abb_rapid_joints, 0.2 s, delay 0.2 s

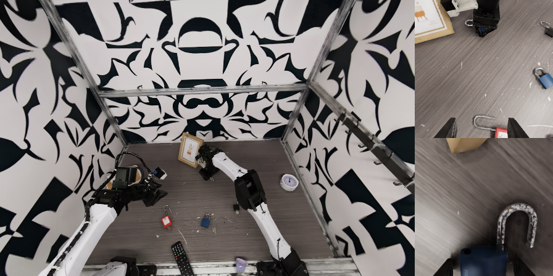R joints 31 149 132 -64 -2 -10, 461 -19 14, 14 12 -98, 65 -76 0, 57. L joints -6 66 54 -42 28 35, 281 191 201, 44 -54 -72, -77 -64 1, 50. Camera -62 -17 877, 70 0 -72, -2 -100 -2
T_ROB_R: MoveAbsJ [30.9,148.6,132.2,-63.6,-2.2,-9.7], vmax, fine, tool0;
T_ROB_R: g_MoveTo 57.0;
T_ROB_L: MoveAbsJ [-6.2,65.5,54.1,-41.9,28.1,34.5], vmax, fine, tool0;
T_ROB_L: g_MoveTo 50.1;

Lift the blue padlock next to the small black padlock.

T_ROB_R: MoveAbsJ [30.9,148.6,132.0,-63.3,-2.2,-9.3], vmax, fine, tool0;
T_ROB_R: g_MoveTo 52.9;
T_ROB_L: MoveAbsJ [-6.2,65.5,54.1,-41.9,28.0,34.5], vmax, fine, tool0;
T_ROB_L: g_MoveTo 50.8;
